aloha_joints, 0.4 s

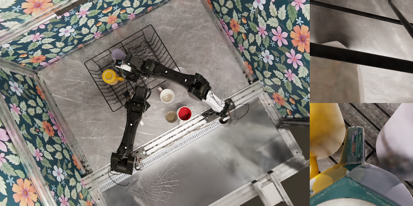R joints 36 134 118 -41 -7 -9, 464 55 94, 36 42 -83, 74 -67 -2, 91. L joints -40 98 78 -69 2 -55, 236 100 110, -1 -2 -100, 25 -97 2, 7. Camera 170 44 1216, 5 -2 -100, -48 -87 0
[-0.694, 1.716, 1.370, -1.205, 0.029, -0.962, 0.07, 0.635, 2.341, 2.062, -0.709, -0.121, -0.160, 0.95]

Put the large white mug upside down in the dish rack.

[-0.657, 1.390, 1.309, -1.178, 0.175, -1.105, 0.00, 0.605, 2.201, 2.083, -0.782, -0.188, -0.085, 0.96]
